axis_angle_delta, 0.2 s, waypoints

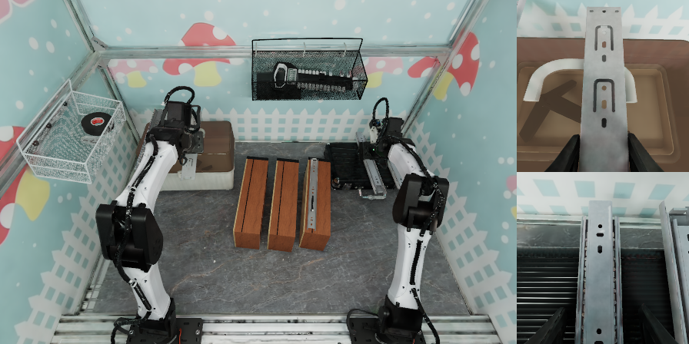R 615 -387 83, 63 0 -78, 2 -100 1, 65. L 506 269 236, 68 3 -73, 5 -100 0, 41. Camera -127 57 873, 63 -1 -78, 0 -100 1

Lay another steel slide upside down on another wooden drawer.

right position: -0.2 -0.1 -0.4; rotation: 0.38 0.91 -0.15 0.6; gripper: 6.6
left rotation: -0.07 -0.82 0.56 0.1; gripper: 0.0
